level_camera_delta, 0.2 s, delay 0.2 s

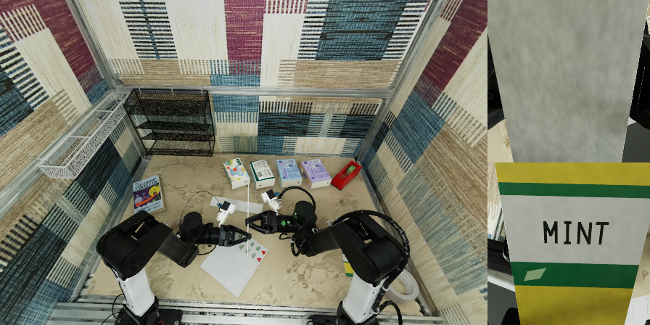R 14 678 366, -100 0 4, 2 93 38, 92. L 6 697 325, 100 1 -3, 0 -93 -37, 51. Camera 834, -1 72 69, 100 1 0

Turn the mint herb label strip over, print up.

R500502499499500500496 L500501500499500500493
